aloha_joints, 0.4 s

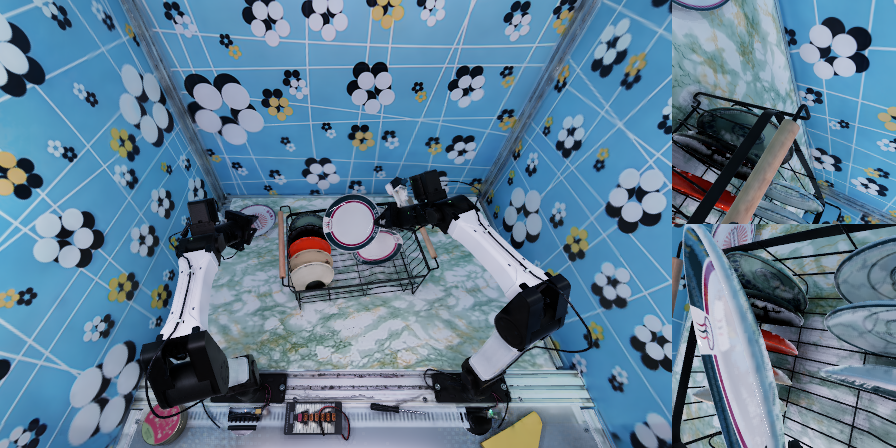R joints 23 96 94 -46 -28 24, 381 -61 263, 36 66 -66, 29 -75 -59, 4. L joints 13 75 67 -31 29 -69, 384 306 258, 76 -33 -56, 52 -21 83, 36. Camera -134 56 882, 64 1 -77, 0 -100 -1
[0.229, 1.310, 1.176, -0.540, 0.511, -1.207, 0.39, 0.399, 1.674, 1.634, -0.802, -0.480, 0.416, 0.04]

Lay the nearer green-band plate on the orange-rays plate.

[-0.067, 1.257, 1.309, -0.696, 0.556, -1.204, 0.39, 0.488, 1.701, 1.589, -0.504, -0.457, 1.182, 0.00]
